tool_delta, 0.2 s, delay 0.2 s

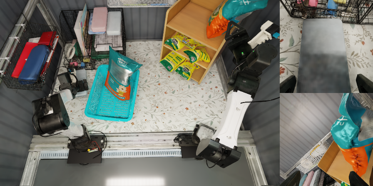R 355 450 511, -10 -13 99, 67 73 16, 71. L -405 885 532, -10 72 69, 99 -1 16, 89. Camera 936, -2 89 46, 100 2 0

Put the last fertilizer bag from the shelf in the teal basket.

R597538509480523508494 L500500500500500500501
